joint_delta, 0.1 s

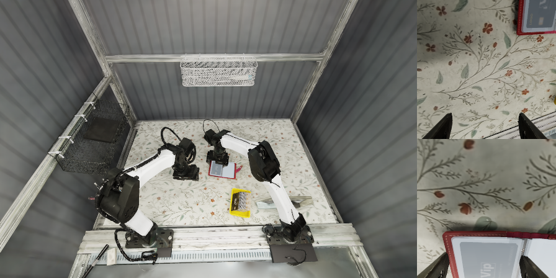R joints 37 138 114 -63 -3 48, 371 -7 19, 0 7 -100, -18 -98 -7, 72. L joints -30 90 64 -56 11 -18, 245 132 101, 1 -23 -97, -20 -95 22, 72. Camera -148 42 876, 64 -1 -77, -2 -100 -1

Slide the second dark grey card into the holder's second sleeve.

R500503510493503500501 L500500500500500500501
